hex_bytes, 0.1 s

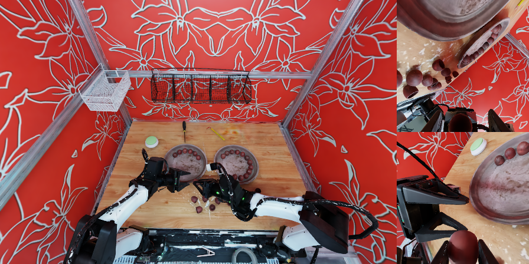R 1 722 322, -81 35 47, 57 66 49, 29. L -49 735 348, 83 47 28, 12 -65 75, 51. Camera 861, 0 75 66, 100 -1 0

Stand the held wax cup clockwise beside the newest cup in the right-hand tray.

81B8037EB7E87C97D3C2A7DC7FE7F583E7E78DE77E
